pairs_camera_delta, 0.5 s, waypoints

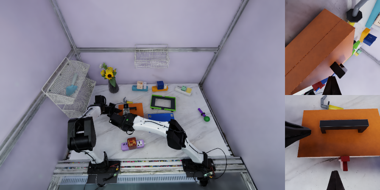R -107 173 852, -7 -4 100, 99 -8 6, 0. L -174 121 908, 66 11 74, 21 -98 -4, 0. Camera 874, 0 -64 -77

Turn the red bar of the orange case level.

R: position x=+0 y=+0 z=+8 rotation rx=-0.1 ry=-0.2 rz=+0.0 | L: position x=+0 y=+7 z=+10 rotation rx=+0.1 ry=+0.0 rz=+0.2
